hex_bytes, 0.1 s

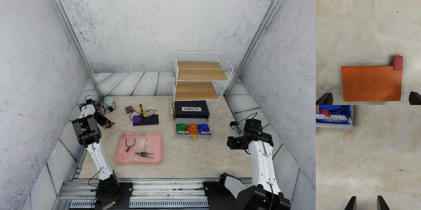R 421 730 336, -1 94 34, 100 0 1, 26. L -409 866 574, 17 97 18, 76 -1 -65, 93. Camera 890, 0 75 66, 100 0 0

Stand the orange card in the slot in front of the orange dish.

800800800800800800B767FD80080A800800800000
